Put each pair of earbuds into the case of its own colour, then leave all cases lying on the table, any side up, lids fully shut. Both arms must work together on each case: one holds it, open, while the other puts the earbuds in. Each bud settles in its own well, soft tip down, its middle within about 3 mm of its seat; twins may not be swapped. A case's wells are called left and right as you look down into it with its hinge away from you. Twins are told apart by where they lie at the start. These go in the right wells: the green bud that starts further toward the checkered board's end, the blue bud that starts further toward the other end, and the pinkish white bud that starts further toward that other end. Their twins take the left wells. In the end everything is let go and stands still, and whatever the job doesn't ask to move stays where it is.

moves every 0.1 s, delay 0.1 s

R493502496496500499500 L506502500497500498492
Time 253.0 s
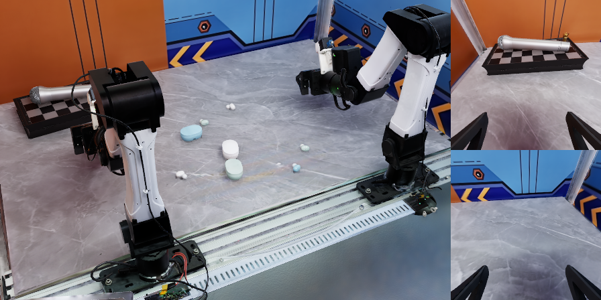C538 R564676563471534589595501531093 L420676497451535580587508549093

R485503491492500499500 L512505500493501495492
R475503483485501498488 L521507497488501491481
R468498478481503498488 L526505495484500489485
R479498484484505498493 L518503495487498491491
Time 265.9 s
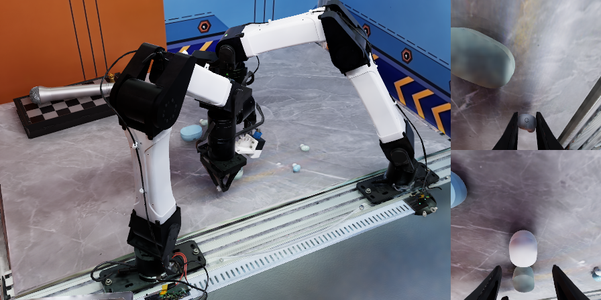C538 R505686499502600497599498510061 L498691462501600501560501420020

R496511501503499502500 L497511495
R496510502503499501500 L497512494
R496509503 L497512495
R497508503 L497512495
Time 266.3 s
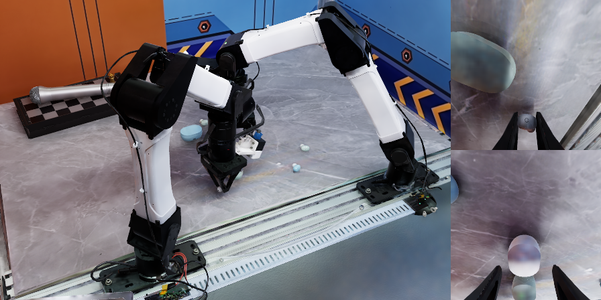C538 R504690499501600497599499511061 L499693463501600501560501420020

R499509503 L496512495
R499507503 L496511494
R498504503 L496509494
R498501503 L496508494
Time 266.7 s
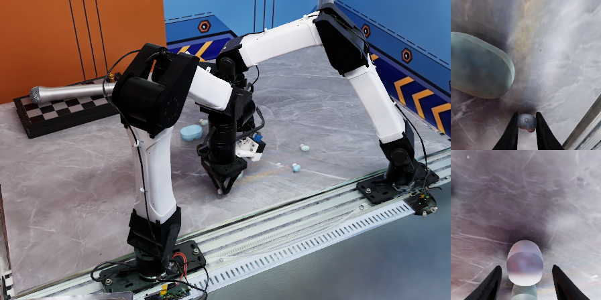C538 R504692499501600497599499510061 L499694462501600502560501420020

R499499503 L496507494
R500499503 L496507494
R500499503 L496507494497499501500
R500499502 L496506495
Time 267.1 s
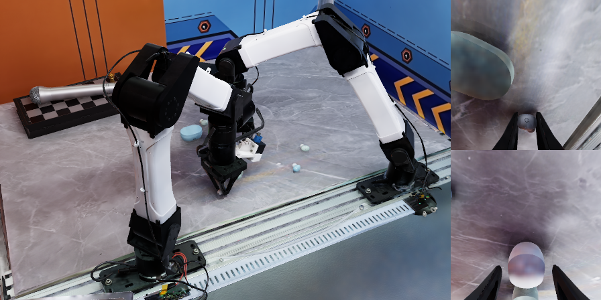C538 R504692499501600498599499511061 L498695462500600501560500420020

L498503497
hold
hold
hold
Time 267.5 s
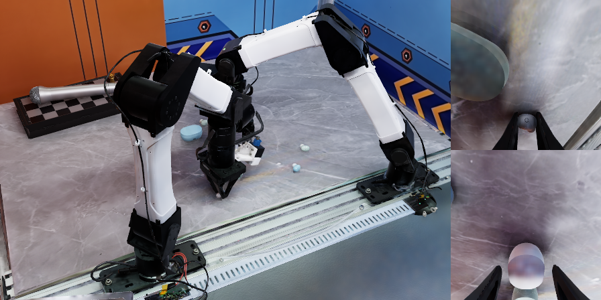C538 R504692500501600500599499511061 L498696461500600500560500420020

hold
R500499500500500501495 L501500500500500500514
R500499500500500501495 L501500499500500500512
R500499500500500501493 L500500500500500500508
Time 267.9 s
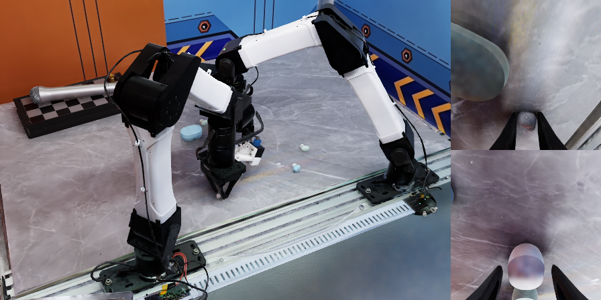C538 R504692500502600500599499511056 L498696461500600499560500420032

R499498500500500501493
R499497500500500501493
R499497500500500501493
R499497500500500501493
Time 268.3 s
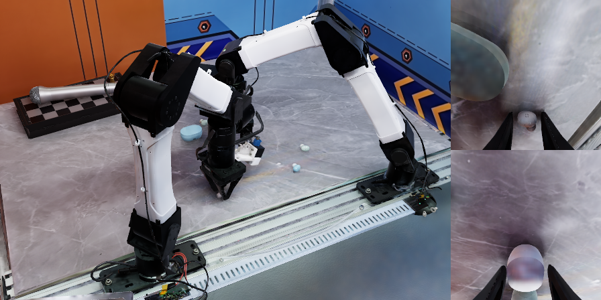C538 R504693500501600500599499511046 L498696461500600499560500420032

R499497500500500501493
R500497500500500500493
R500498500500500500493
R500497500500500500493
